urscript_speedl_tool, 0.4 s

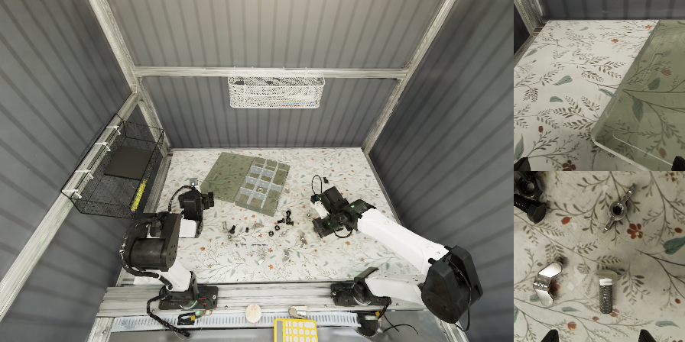R 258 782 356, -12 96 26, 91 0 41, 52. L -265 796 523, -20 42 89, 98 9 18, 94. Camera 877, 0 77 64, 100 0 0

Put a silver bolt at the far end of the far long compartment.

speedl(in_tool([-0.022, 0.008, 0.034, -0.03, -0.02, 0.07]), a=5) # right
rq_move(111) # right
speedl(in_tool([-0.001, 0.000, 0.000, 0.00, 0.00, 0.00]), a=5) # left
rq_move(0) # left
